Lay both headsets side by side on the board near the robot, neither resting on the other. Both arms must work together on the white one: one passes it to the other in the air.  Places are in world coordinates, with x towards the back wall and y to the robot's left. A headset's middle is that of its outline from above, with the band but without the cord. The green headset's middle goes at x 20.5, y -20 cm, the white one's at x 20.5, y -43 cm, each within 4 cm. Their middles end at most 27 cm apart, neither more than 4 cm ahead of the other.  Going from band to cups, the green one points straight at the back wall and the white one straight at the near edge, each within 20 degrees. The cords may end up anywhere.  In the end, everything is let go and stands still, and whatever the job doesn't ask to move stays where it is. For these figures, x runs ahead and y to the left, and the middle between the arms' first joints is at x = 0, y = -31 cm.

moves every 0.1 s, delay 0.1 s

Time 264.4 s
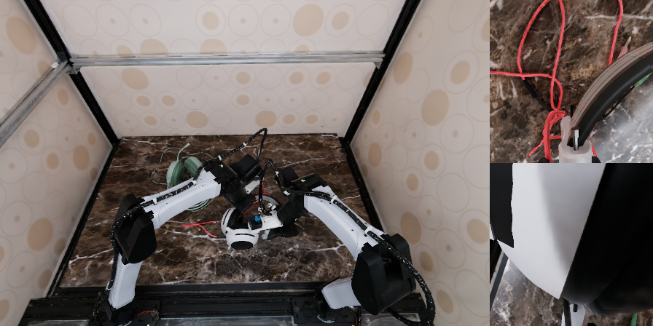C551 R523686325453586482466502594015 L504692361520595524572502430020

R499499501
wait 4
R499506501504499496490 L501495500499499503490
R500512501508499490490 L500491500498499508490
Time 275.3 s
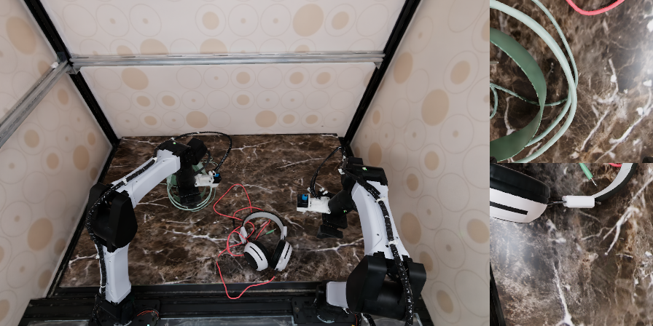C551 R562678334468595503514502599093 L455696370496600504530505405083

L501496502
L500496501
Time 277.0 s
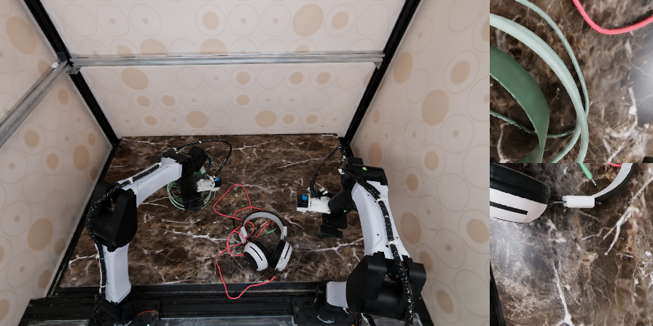C551 R562678334468595503514502599093 L456708372498600508534508406083

L498538502498497501500
L497532500498497501500
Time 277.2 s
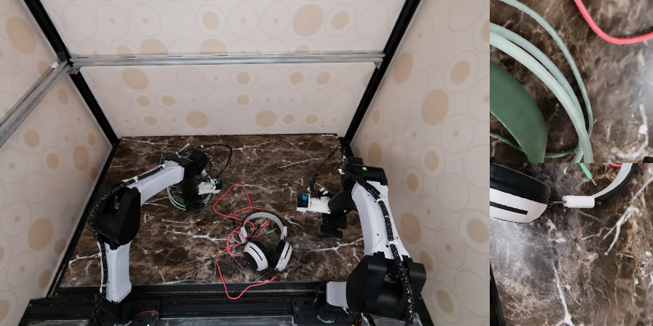C551 R562678334468595503514502599093 L456713373498600509534509406083

L496527498497498502500
L496524496496498502500
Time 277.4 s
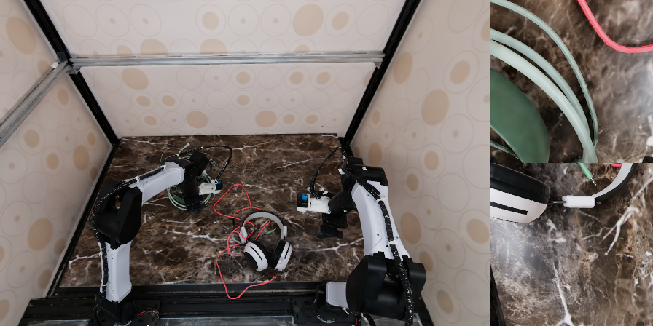C551 R562678334468595503514502599093 L456714374499599510535510407083

L495523494495498503500
L494522493495498503500
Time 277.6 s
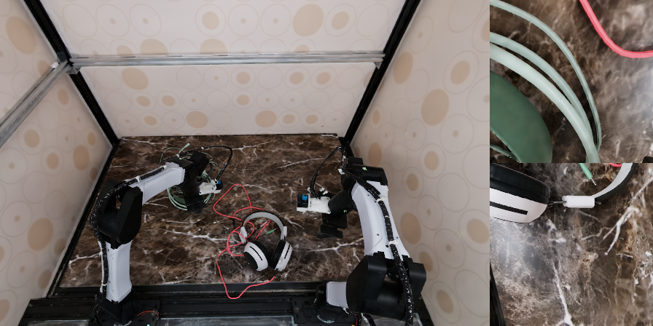C551 R562678334468595503514502599093 L457715374499599511535510407083

L494522493495498503500
L494521493495498503500
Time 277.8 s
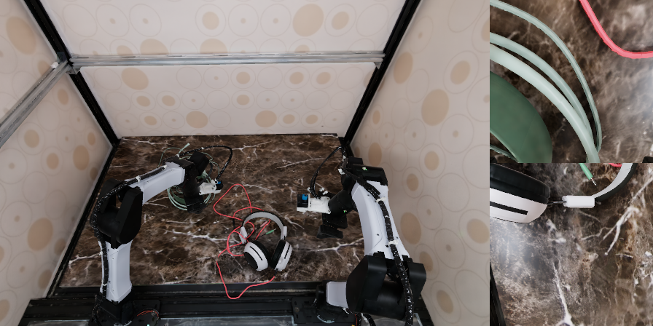C551 R562678334468595503514502599093 L457715374499599511535510407083

L495519493495498502500
L496511495497499502500
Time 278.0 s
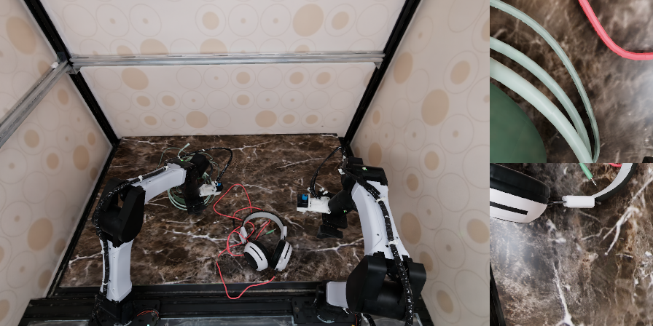C551 R562678334468595503514502599093 L456718373498600508535508407083

L498503499
hold
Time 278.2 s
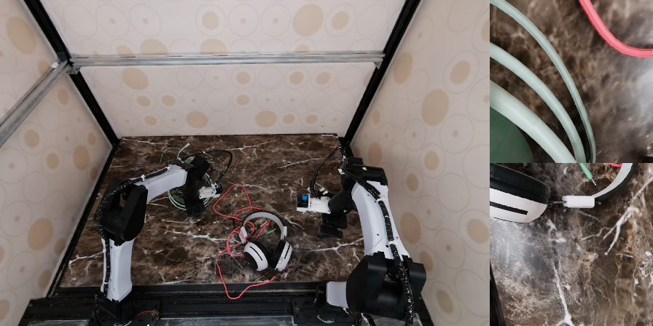C551 R562678334468595503514502599093 L455720372497600506536507407083

hold
L500499500500500500460
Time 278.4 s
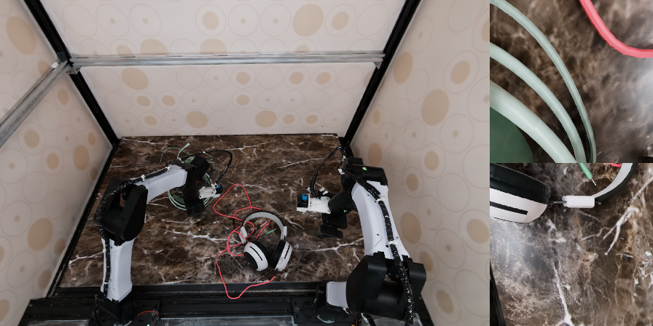C551 R562678334468595503514502599093 L455720372497600506536507407083

L500499500500500500460
L500499500500500500460
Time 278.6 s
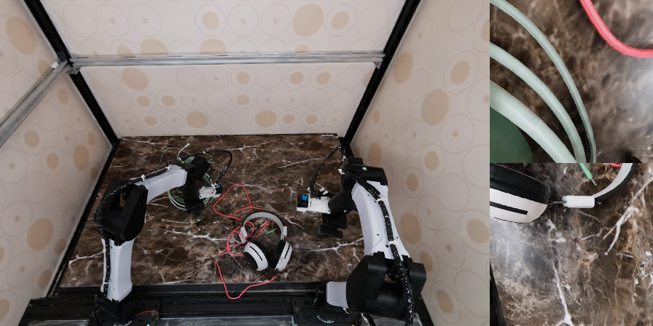C551 R562678334468595503514502599093 L455720373497600506536507407054

L500499499500500500460
L500499498500500500466
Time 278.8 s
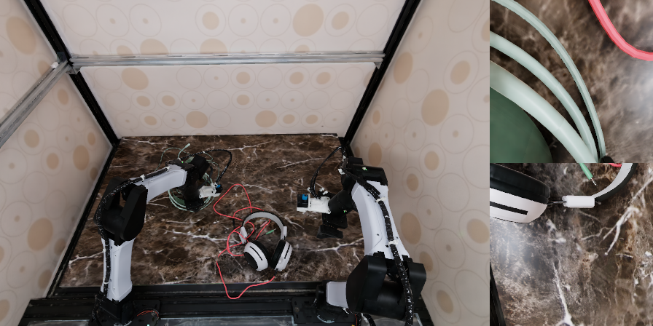C551 R562678334468595503514502599093 L455720373497600507537508407024

L501500497499501500487
L500500497499500500489
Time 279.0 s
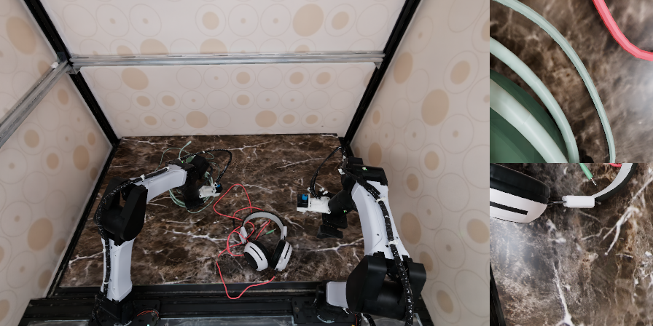C551 R562678334468595503514502599093 L455720374497600508537508407012

L500500497499500500489
L500500497499500500489
L500489494
L500479490
L501470477499501500490
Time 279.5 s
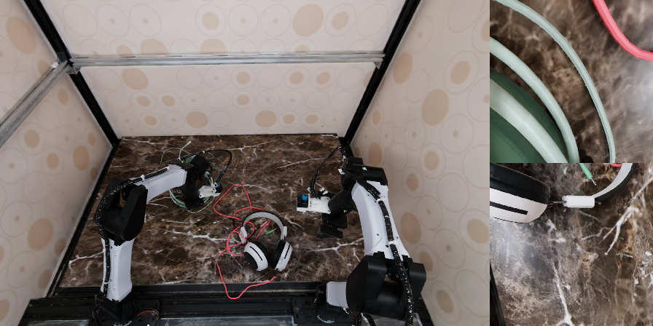C551 R562678334468595503514502599093 L455720373497600507537508407012

L504462466500503500490
L508464454502505499490
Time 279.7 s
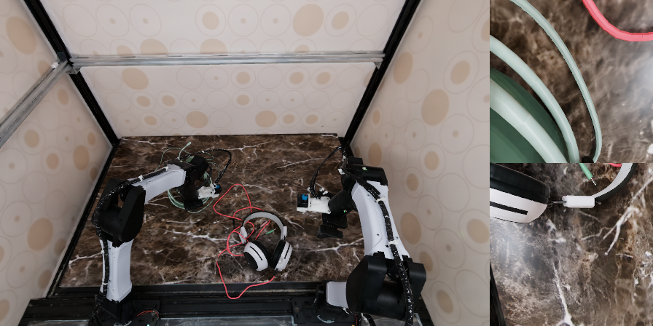C551 R562678334468595503514502599093 L454718369496600504536506407012

L511469451504507498490
L512478448506508498490
